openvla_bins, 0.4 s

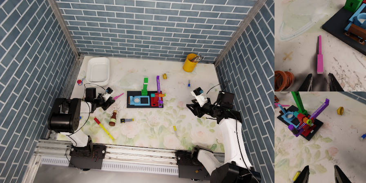R 305 70 812, -47 -17 87, 79 -51 34, 42. L -176 59 993, 59 -11 80, 65 65 -39, 30. Camera 911, 2 -51 -86

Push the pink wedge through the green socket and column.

128 128 128 128 128 128 119 134 130 134 126 130 131 84
